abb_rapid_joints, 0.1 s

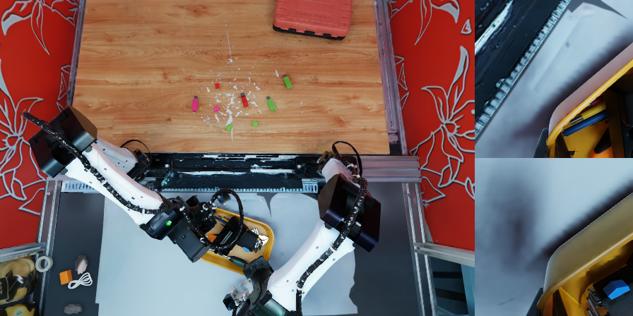R joints 145 118 92 -65 4 21, -308 -80 59, 6 3 -100, 83 55 6, 8. L joints -133 84 46 -38 -24 -76, -144 64 55, 15 -42 -90, -83 -54 12, 7. Camera -131 -15 843, 19 0 -98, 1 -100 0
T_ROB_R: MoveAbsJ [145.3,118.0,91.8,-64.8,3.6,21.4], vmax, fine, tool0;
T_ROB_R: g_MoveTo 7.5;
T_ROB_L: MoveAbsJ [-133.0,84.2,45.7,-38.2,-23.5,-75.9], vmax, fine, tool0;
T_ROB_L: g_MoveTo 6.9;

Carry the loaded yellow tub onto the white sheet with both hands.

T_ROB_R: MoveAbsJ [145.0,120.0,89.9,-62.1,4.8,21.2], vmax, fine, tool0;
T_ROB_R: g_MoveTo 0.0;
T_ROB_L: MoveAbsJ [-132.8,86.2,43.9,-36.3,-24.2,-75.0], vmax, fine, tool0;
T_ROB_L: g_MoveTo 0.0;
